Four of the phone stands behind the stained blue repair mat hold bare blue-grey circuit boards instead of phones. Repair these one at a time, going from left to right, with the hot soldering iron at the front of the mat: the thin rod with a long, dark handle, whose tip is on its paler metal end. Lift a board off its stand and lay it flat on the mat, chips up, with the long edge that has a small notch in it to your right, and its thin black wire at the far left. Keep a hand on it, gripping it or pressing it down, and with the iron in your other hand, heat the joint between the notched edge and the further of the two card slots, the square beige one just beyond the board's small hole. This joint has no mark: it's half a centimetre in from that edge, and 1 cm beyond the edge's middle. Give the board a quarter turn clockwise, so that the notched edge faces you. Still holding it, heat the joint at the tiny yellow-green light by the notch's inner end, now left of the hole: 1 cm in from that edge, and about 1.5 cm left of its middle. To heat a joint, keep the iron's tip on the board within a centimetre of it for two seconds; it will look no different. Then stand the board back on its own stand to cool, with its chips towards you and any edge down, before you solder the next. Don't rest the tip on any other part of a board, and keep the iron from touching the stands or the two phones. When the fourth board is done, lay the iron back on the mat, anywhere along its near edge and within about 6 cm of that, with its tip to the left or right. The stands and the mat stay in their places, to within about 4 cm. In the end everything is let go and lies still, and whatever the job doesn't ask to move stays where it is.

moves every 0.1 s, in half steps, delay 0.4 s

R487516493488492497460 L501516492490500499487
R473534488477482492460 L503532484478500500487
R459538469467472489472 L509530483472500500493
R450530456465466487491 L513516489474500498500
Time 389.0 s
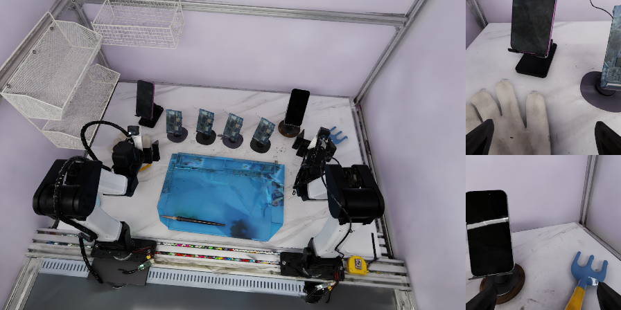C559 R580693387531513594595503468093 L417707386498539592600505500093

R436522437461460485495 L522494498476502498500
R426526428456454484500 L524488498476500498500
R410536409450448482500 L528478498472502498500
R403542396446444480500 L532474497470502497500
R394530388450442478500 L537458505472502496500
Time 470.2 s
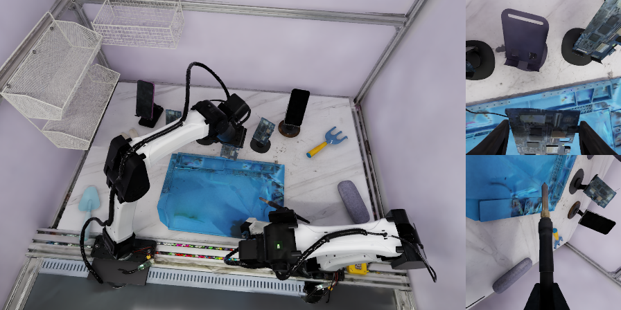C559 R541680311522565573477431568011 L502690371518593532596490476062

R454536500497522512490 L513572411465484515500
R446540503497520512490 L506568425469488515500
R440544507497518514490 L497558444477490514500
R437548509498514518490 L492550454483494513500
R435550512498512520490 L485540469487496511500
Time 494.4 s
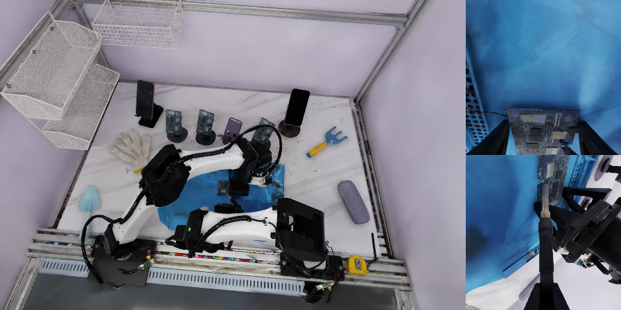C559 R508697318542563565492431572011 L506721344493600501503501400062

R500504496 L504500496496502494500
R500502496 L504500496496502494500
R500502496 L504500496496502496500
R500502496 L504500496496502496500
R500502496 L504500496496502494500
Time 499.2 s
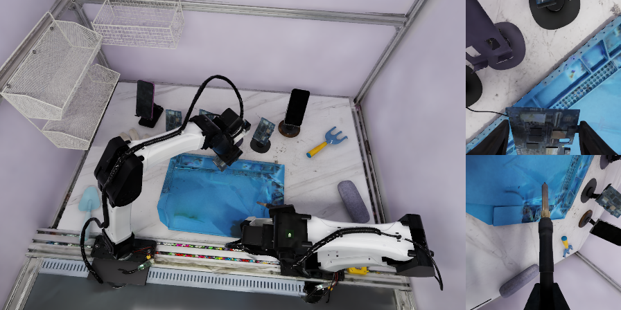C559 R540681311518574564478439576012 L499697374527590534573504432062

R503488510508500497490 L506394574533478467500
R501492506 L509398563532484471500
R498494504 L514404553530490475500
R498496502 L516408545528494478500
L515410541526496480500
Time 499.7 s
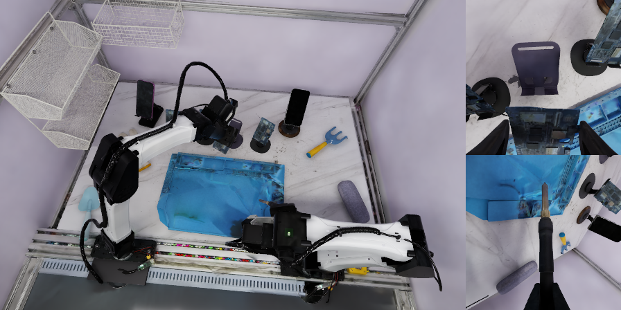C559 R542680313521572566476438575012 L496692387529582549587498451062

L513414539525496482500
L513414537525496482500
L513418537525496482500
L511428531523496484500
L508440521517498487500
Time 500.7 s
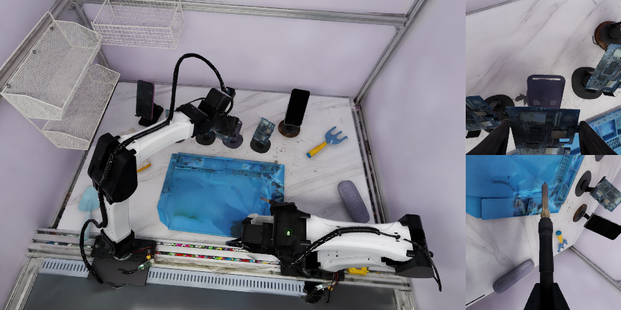C559 R542679313522570568476437574011 L498683394533574558589495455062

L500510496
L500510496
L500510496
L500510496
L500510496
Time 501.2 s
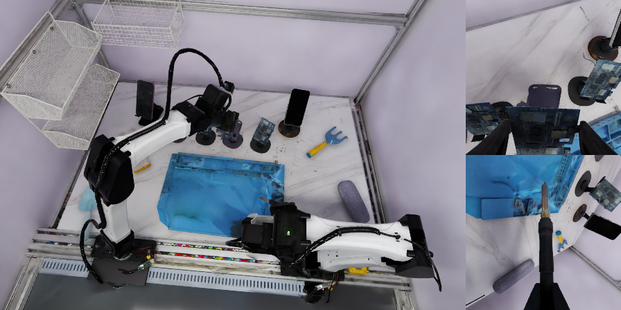C559 R542679313521570568476437574011 L498679394535571561589494455062

L500510496
L500510496
L500510496
L500510496
L500508496
L500508498
L500508498
L500506500
L500506500
L505506508500502500500
L511506513502502498500
L518514525
L527520536504502498500
L534524547506502496500
L537522555510504495500
L537518555509502493500
L535518555509502493500
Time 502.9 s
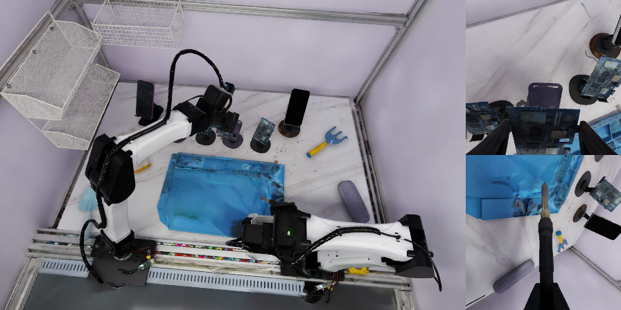C559 R542679313521571568476437574011 L499682395534573560589495455062

L526520546509502493500
L519522535508502495500
L512520523508502495500
L507522513506504498500
L501526506
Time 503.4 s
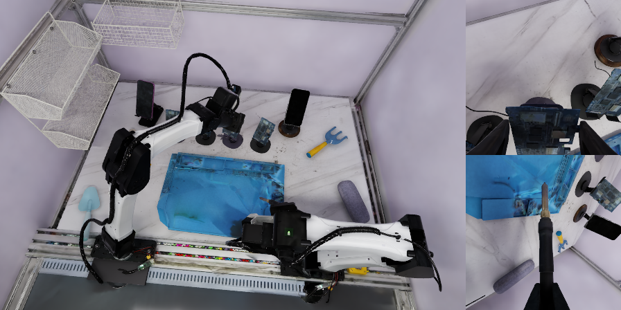C559 R541679313521571567476437574011 L504690402535572560589495455062

L498528502500504500500
L498522502
L500512504
L501508506
L501504506
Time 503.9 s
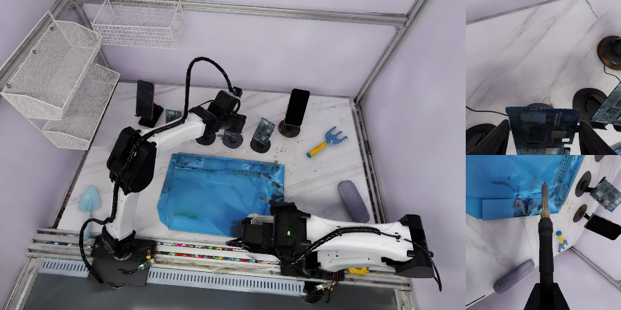C559 R541679313521571567476437574011 L504695403535572561589495455062

L501500506
L502500506
L501500506
L501500506
L501500506
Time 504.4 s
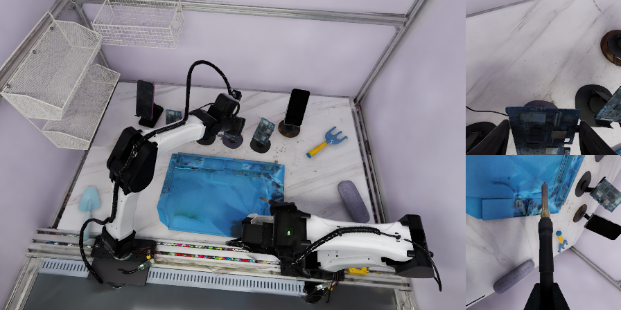C559 R541679313521571567476437574011 L504696403535571561589495455062

L501498506
L502498504
hold
hold
hold
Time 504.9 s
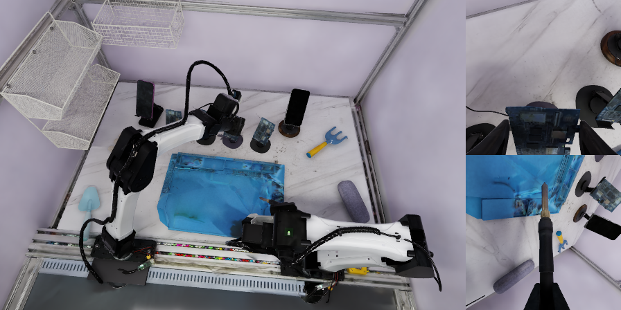C559 R541679313521571567476437574011 L504696403536571561589494454062

hold
L500502500500498502518
L500502500500498502518
L502502500500500502512
hold
hold
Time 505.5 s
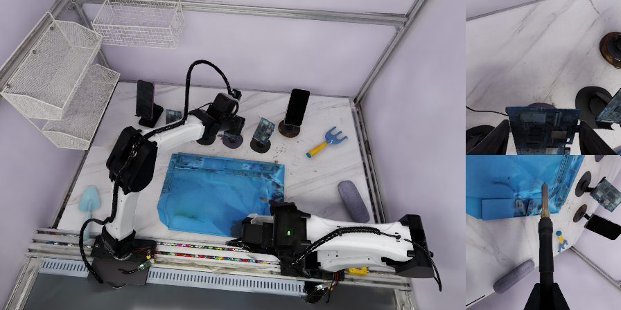C559 R541679313521571567476437574011 L504696403536570561589494454068

hold
L498498496
L495494492498498502500
L491484485
L488476479
L496466474502500502500
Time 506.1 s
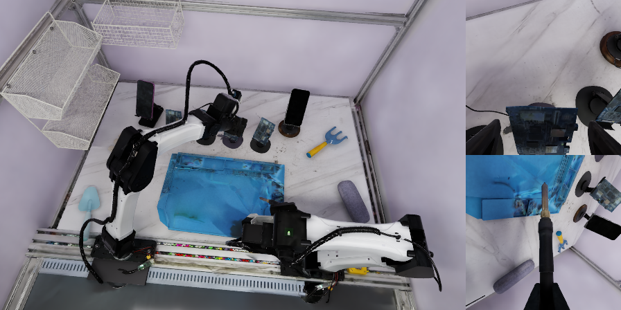C559 R541679313521571567476437574011 L504697403536571561589495454080

L505456467506502499500
L527446460510508499500
L542446454512512499500
L553452457512514499500
L557456465512514499500
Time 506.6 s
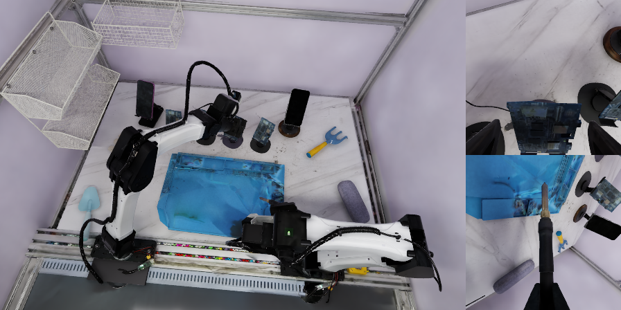C559 R541679313521571567476437574011 L504697402535572560589496454080

L560458477514512497500
L565464484514510497500
L553484489510508499500
L544502492506506501500
L522506496
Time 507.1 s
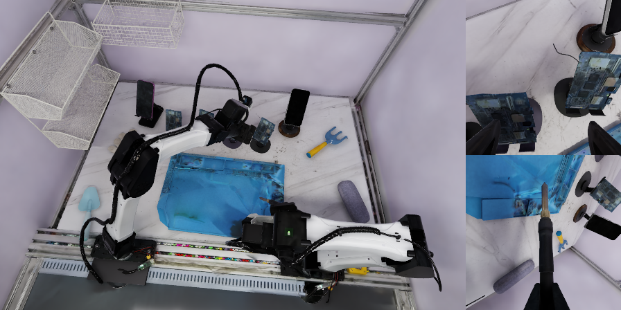C559 R541679313521571567476437574011 L515692394541569560584498445080

L510498501
L506490501
L504488502
L504488502
L504492500
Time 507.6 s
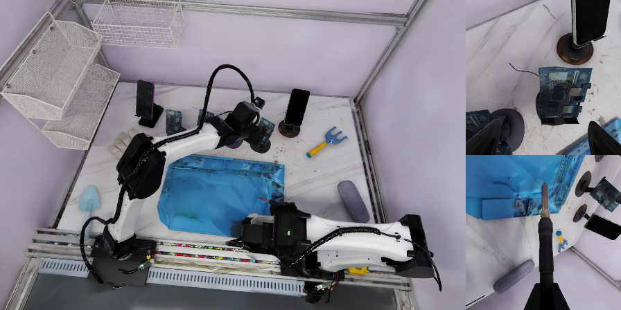C559 R541679313521571567476437574011 L522692393543567560581500442080

L504492500
L504494500
L504494500
L502496500
hold
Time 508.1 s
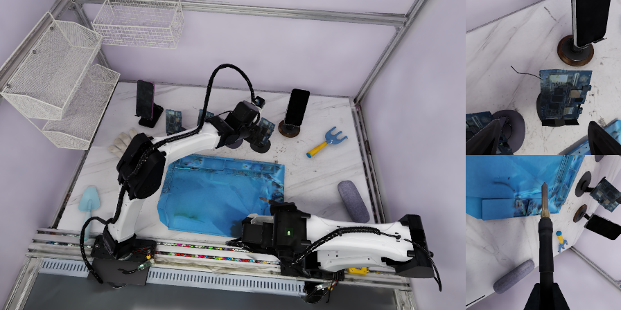C559 R541679313521571567476437574011 L522691393543566561581501442080

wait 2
L502506502498498500500
L506512503496496502500
L515518507496494504500
L521524508494492504500
L525532506492492505500
L525536508492492505500
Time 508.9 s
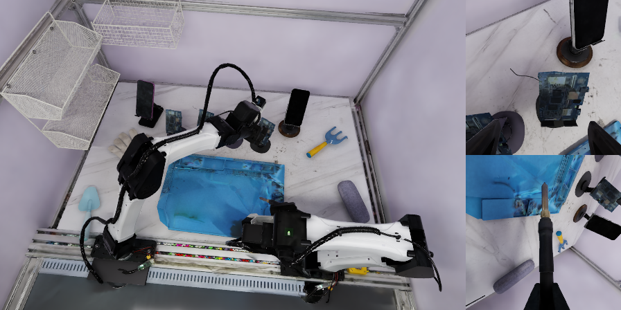C559 R541679313521571567476437574011 L523690394543566562582501442080

L527532512492494505500
L529528514494494502500
L521524510494496502500
L510522505494496502500
L500520502494496502500
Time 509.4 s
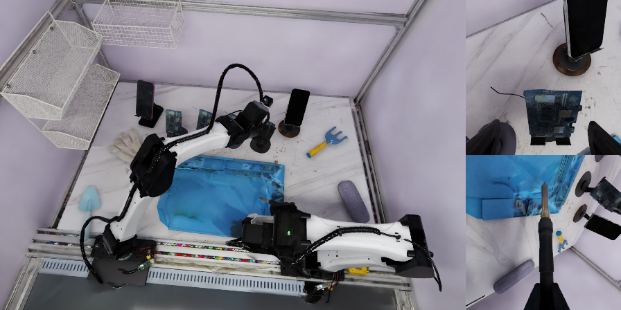C559 R541679313521571567476437574011 L531692396542566563582502444080

L496518502494496502500
L496516500494496502500
L494516499494496502500
L494516497494496502500
L492516497494496502500
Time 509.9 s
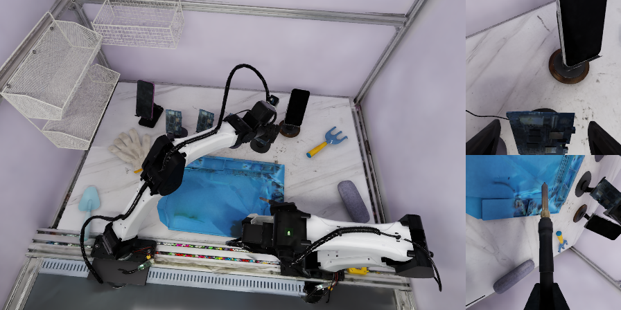C559 R541679313521571567476437574011 L535694399541565563583502444080

L494516497494496502500
L494514497
L496512498
L498506500
hold
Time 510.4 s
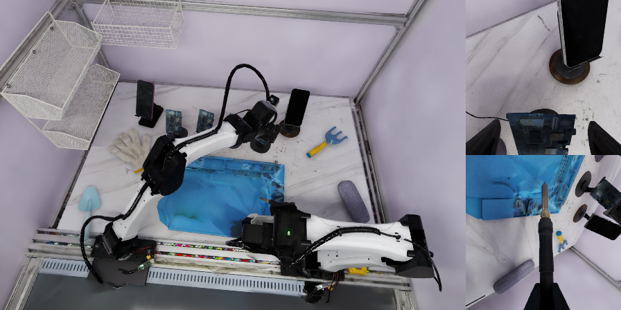C559 R541679313521571567476437574011 L534694399541566563583502445080

hold
L500496500
hold
hold
L500498500502500498478
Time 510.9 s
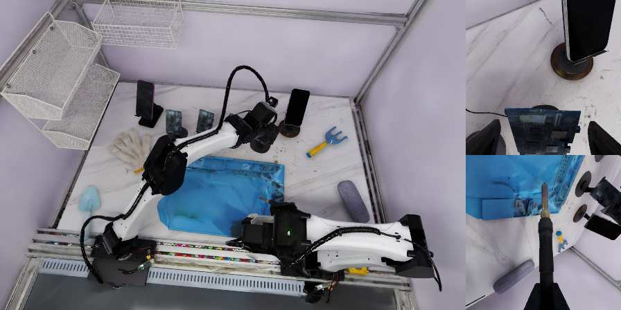C559 R541679313521571567476437574011 L534696398539568562584502445080

L500498500502500498478
L500498500502500498488
hold
hold
hold
L494500495496502504506
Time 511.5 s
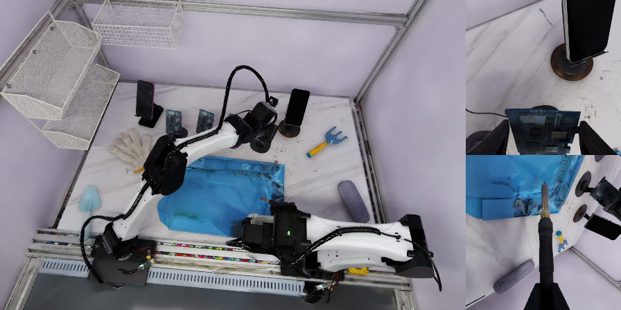C559 R541679313521571567476437574011 L534696399539567563584501446062

L491502493495502506500
L491500491493502509500
L489496491491502509500
L489488493491502511500
L494482497491502509500
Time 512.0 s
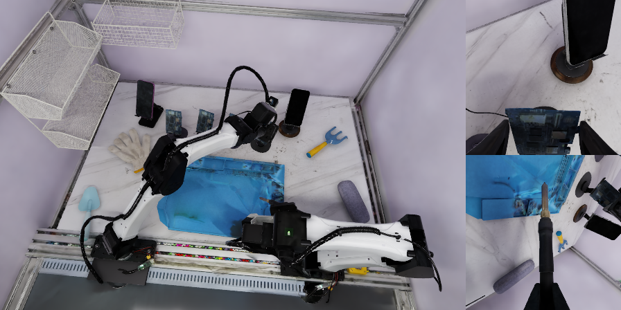C559 R541679313521571567476437574011 L534696399540566563584501446062

L500466504494502504500
L505464510496500502500
L502462506498500500500
L498456500498498498500
L480464476492494501500
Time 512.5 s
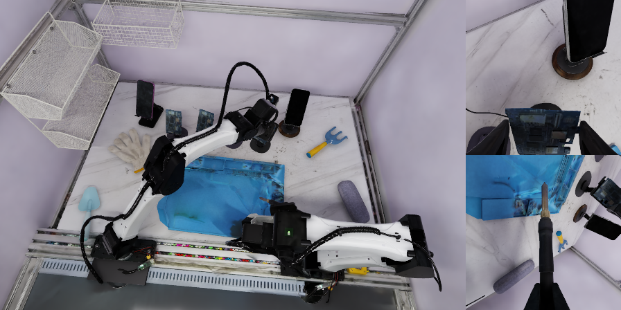C559 R541679313521571567476437574011 L533691398538569562584502446062

L466464457488490501500
L445478424476484504500
L433472399470480505500
L429484377460474503500
L426506366452468506500
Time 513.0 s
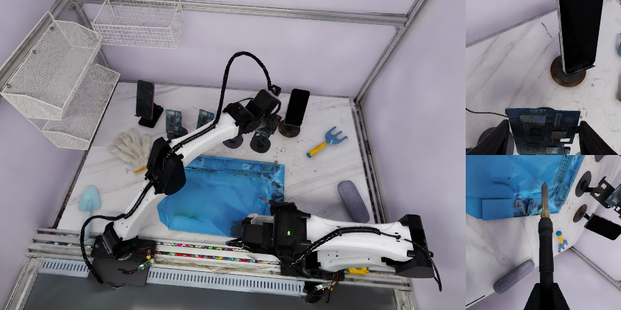C559 R541679313521571567476437574011 L533685398537570561585501448062

R496502500502506504490 L432544363441464511500
R494504501505512510490 L440572363433462514500
R488510499507518511490 L451588368429462516500
R482514500507522513490 L453594369429464516500
R476520500507526509490 L458596383435466516500
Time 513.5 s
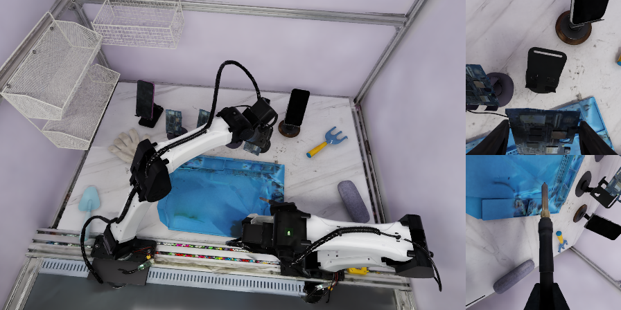C559 R541679313521571567477437574011 L521687376525585547592495460062

R470522499509526509490 L459606391437470519500
R462526499508522505490 L462600409447476518500
R458530498508518501490 L465596423453480518500
R456530502506516499490 L471584440465486517500
R456532504506512499490 L478570456473490514500
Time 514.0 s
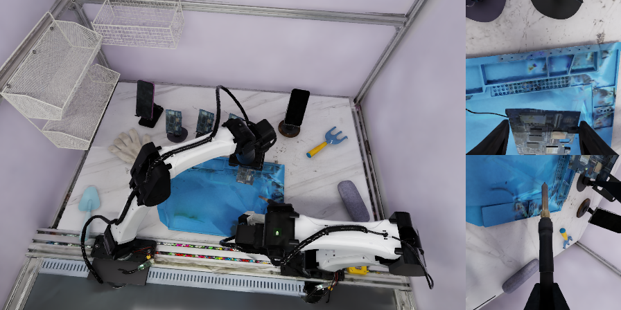C559 R539682313528569566487434574011 L514702354511598516598492483062

R460530507504508500490 L486554473483494511500
R465528511504506498490 L488542481487498509500
R473524514502506498490 L489534489489498507500
R479520516 L489530491489498507500
R489516513502504498490 L487526493491498509500
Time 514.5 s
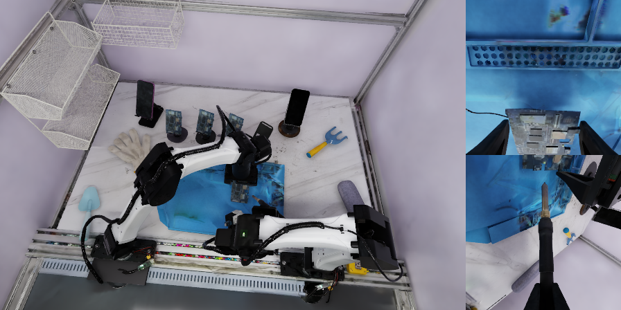C559 R531688314535566566490433573011 L510716345503600498600497492062

R493512511502502496490 L487524493491500509500
R495510508501502494490 L488520495491500509500
R499506508501500494490 L490516495493500507500
R501504506501500494490 L492512495493500507500
R502502504501500494490 L492510495493500507500
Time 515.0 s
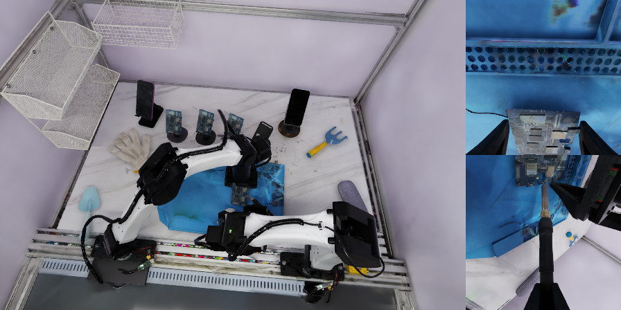C559 R527692316538566565493433574011 L510720345502600497600498493062

R502500504501500494490 L492510495493500507500
R502500502501498494490 L492510495493500507500
R502500502501498494490 L492510495492500505500
R502500502501498494490 L492508495494500504500
L492508495494500504500
R502498502 L492508497496500504500
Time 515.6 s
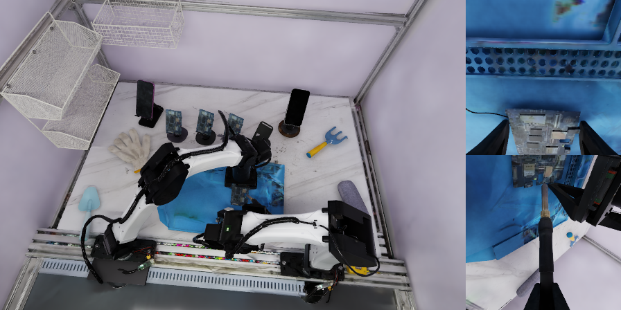C559 R527693316539566564493433574011 L510721345501600496600499493062

R502496502 L492506495
R502496502 L492504495
R502498502 L492504495
L492504497
L492504495
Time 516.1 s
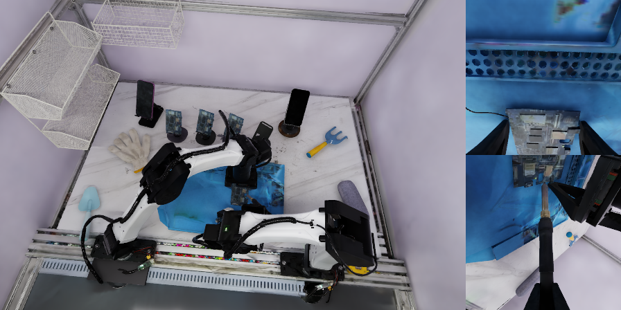C559 R527694317539565564492433573011 L510721345500600495600499493062

L492504495
L492504495
R494502504500498502490 L500504500
R487506509502496504490 L506502503500500500500
R487510513502496506490 L506502503
R485514515503498508490 L506502503
R491518515501502506490 L506502503
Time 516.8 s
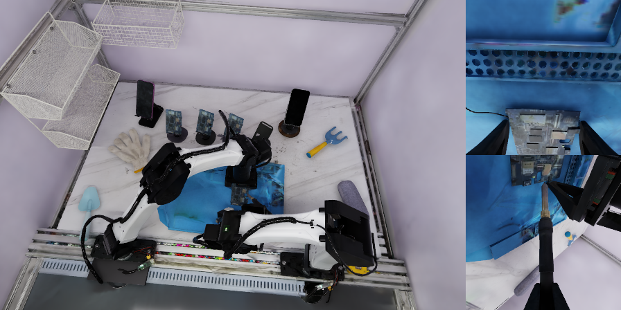C559 R527693317540565565490433573011 L510721345500600495600499493062

R497522512 L506502503
R503522508 L506502503
R504522506500502502490 L506502503
R506520501 L506502503
R506518501500502500490 L506502503
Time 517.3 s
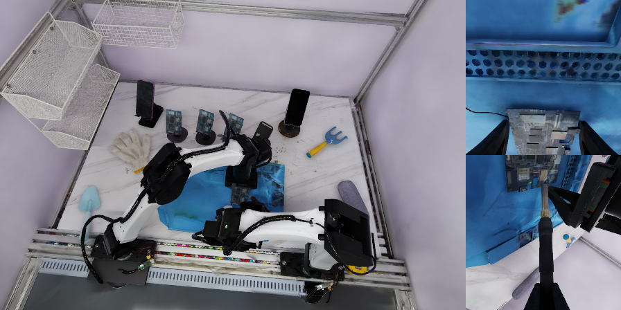C559 R526694319539565565491432573011 L510721345499600494600500493062

R504516500 L506500503
R504514500 L506500503
R502512500 L506502503
R502510500 L506500503
R504510500 L506500503
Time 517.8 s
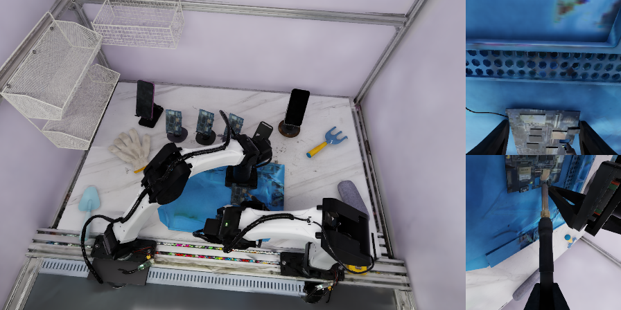C559 R527696320540565565490433573011 L510721345499600494600500493062

R504508500 L506500503
R502506500 L506500503
R500504498 L506500503
R500504498 L506500503
R500502496 L506500503
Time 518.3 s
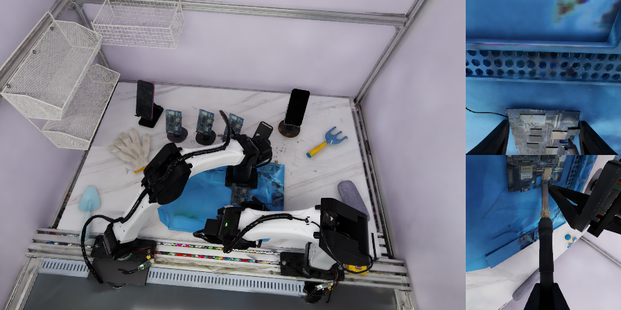C559 R527696320540564566490432573011 L510721345499600494600501493062

R500502496 L506500503
R500502496 L506500503
R500502496 L506502503
R500502496 L506500503
R500502496 L506500503
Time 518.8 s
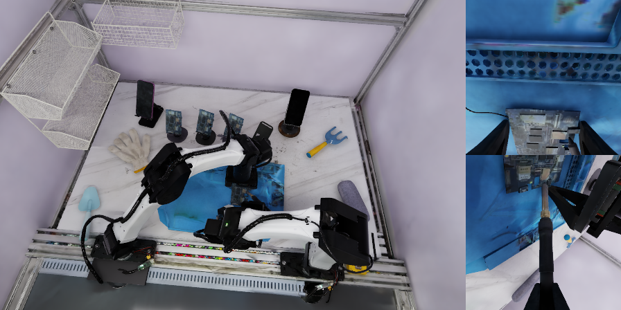C559 R527697320540564566490432572011 L510721345499600494600501493062

R500502496 L506500503
L506500503
L506500503
L506500503
L506500503
L506500503
L504500504
L506500503
L506500503
L506500503
L506500503
L506500503
L506500503
L506500503
L506500503
L506500503
L506500503
R502494498 L506500503
R502490496 L506500503
R505478490500496500490 L506500503
R507466485 L506500503
R518448472501490494490 L502496500500504498500
R523432468505488492490 L498492498500508500500
R524426470509486493490 L496486498500518500500
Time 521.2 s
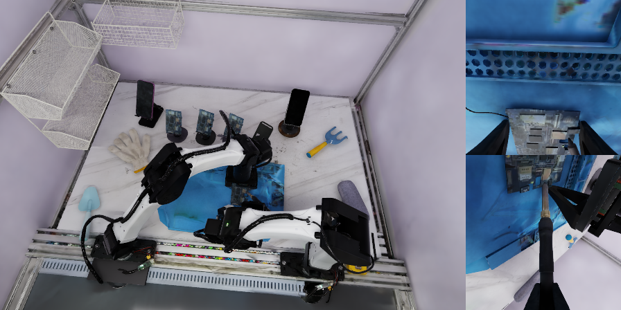C559 R527697320540566564492433573012 L510721345499600494600501493062

R520424472511488493490 L494478499500528500500
R504438480512486497490 L496472498500544500500
R491448483512486499490 L496464502502556500500
R477460494514488501490 L500460504504572496500
R468468499514490503490 L505456508507584493500
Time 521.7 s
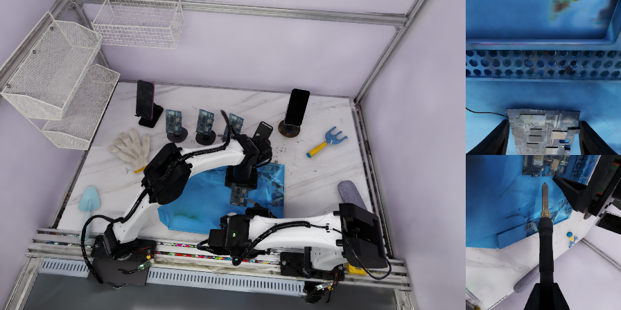C559 R529689312535568564486436576012 L510721345499600493599500487062

R462474507514492501490 L504462506507594493500
R459480510514494499490 L505464508510600495500
R457482512514494497490 L503468508510604495500
R455484512514494497490 L503472508510606495500
R453484512514494499490 L506474505510604495500
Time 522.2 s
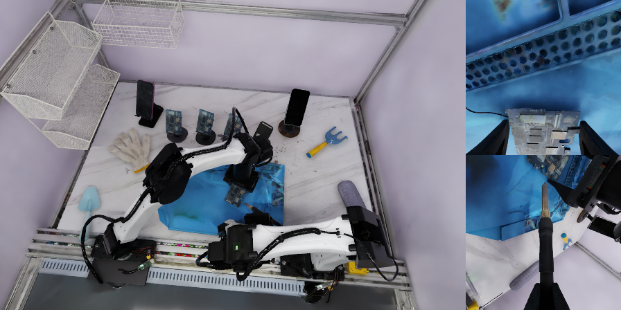C559 R525684307530569566482436574012 L509720344497600492586499449062

R453486512514494501490 L508474503510600495500
R455490514514498501490 L510476501510588495500
R457494516514500503490 L510480501509578493500
R459500519514504503490 L510484501507562493500
R464504521514510505490 L510488501507550493500
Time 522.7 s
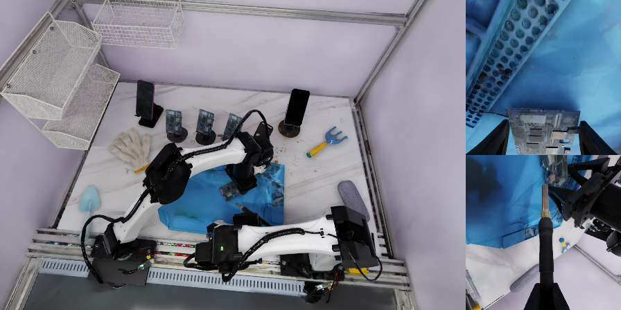C559 R518683307530569566483436574012 L509719346495600496542498409062

R466508525514512505490 L510488503509536491500
R470514529514516503490 L510492501507524493500
R476514530512516501490 L508494499507516493500
R478514530512514501490 L506498499505510494500
R480510528512510501490 L504500500504506496500
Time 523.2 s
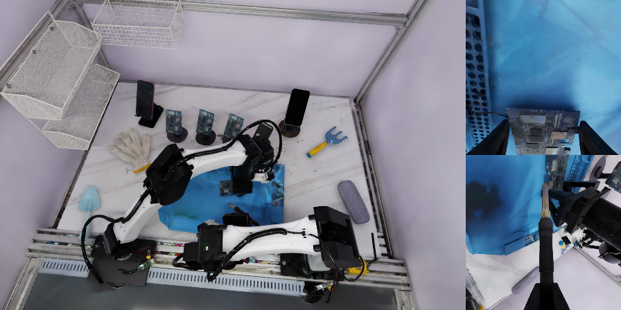C559 R512685308532568566485435575011 L508721345494600497508498400062

R482508526512508501490 L504504500504504496500
R482504524512504501490 L504504500504504496500
R484502521512502501490 L502504498
R486498519512500501490 L502504498
R487496517512500501490 L502504498
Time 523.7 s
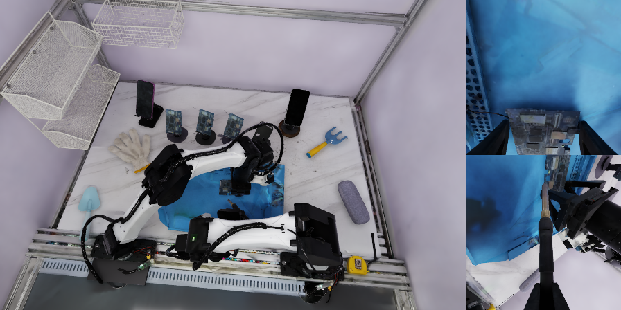C559 R510689311540567562491435576011 L508721345494600499502499400062

R487494515514500501490 L502504498
R489494515514498499490 L502504498
R489494515512498499490 L502504498
R493492515512498499490 L502504498
R495490512510496499490 L502504498
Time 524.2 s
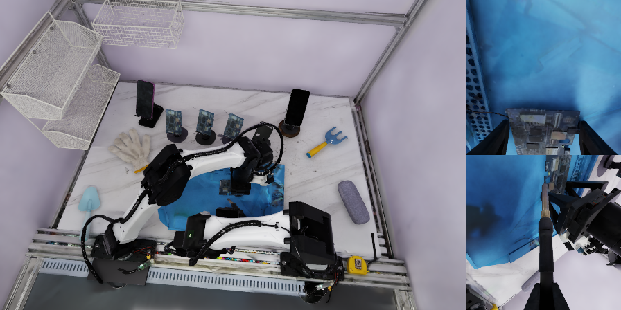C559 R509690312541567561493435576011 L508721345495600500502500400062

R497492510508496499490 L502504498
R499494508506498498490 L502504498
R500496504 L502504498
L502504498
L502504498
